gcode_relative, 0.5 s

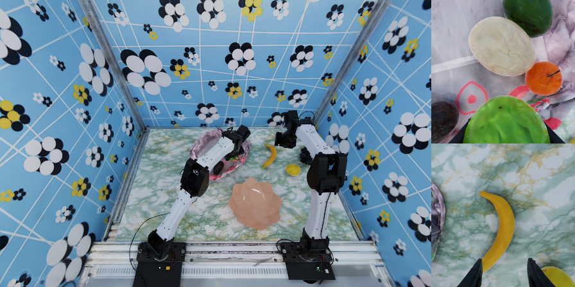R 497 -282 123, 32 2 -95, -17 -98 -8, 47. L 467 -19 76, 36 -3 -93, 38 -91 18, 62. Camera -123 72 888, 64 0 -77, 0 -100 -1

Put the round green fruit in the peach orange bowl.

T1 G91 G1 X0.0 Y0.0 Z0.0 A0.0 B0.0 C0.0 S48.0
T2 G91 G1 X-55.7 Y-23.7 Z34.3 A2.4 B0.6 C-8.3 S20.6
